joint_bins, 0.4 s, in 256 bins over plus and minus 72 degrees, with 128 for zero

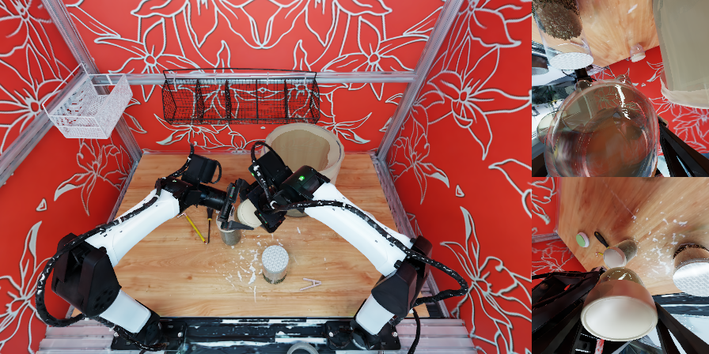R joints 46 94 98 -62 -7 90, 262 4 259, 26 46 -85, -59 -62 -52, 81. L joints -26 91 74 -34 60 -114, 268 5 255, -11 -92 -38, 92 -23 30, 96. Camera -122 -34 865, 65 0 -76, 0 -100 -1

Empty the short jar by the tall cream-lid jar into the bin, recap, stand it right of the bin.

124 123 133 117 127 125 151 128 128 128 128 128 128 255
